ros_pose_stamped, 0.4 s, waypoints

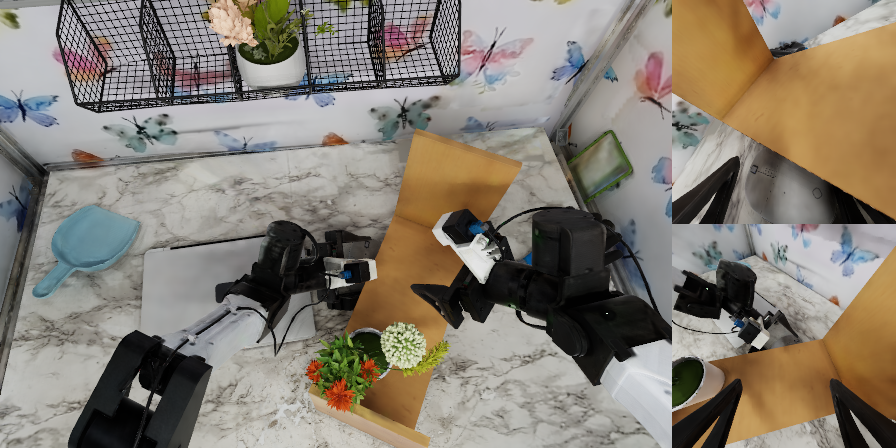R 372 -174 192, 56 60 -58, 73 -69 0, 93. L 443 -90 45, 18 -92 -36, -89 0 -45, 92. Camera 151 1 767, 47 -6 -88, -12 -99 0
right_pose: {position: {x: 0.3723, y: -0.1740, z: 0.1920}, orientation: {x: -0.816, y: -0.352, z: -0.421, w: 0.183}}
right_gripper: {position: 0.0926}
left_pose: {position: {x: 0.4427, y: -0.0903, z: 0.0446}, orientation: {x: 0.488, y: -0.664, z: 0.513, w: 0.240}}
left_gripper: {position: 0.0919}

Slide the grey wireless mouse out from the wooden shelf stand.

right_pose: {position: {x: 0.3722, y: -0.1740, z: 0.1919}, orientation: {x: -0.816, y: -0.352, z: -0.421, w: 0.183}}
left_pose: {position: {x: 0.4437, y: -0.0902, z: 0.0418}, orientation: {x: 0.493, y: -0.661, z: 0.511, w: 0.241}}
left_gripper: {position: 0.0923}
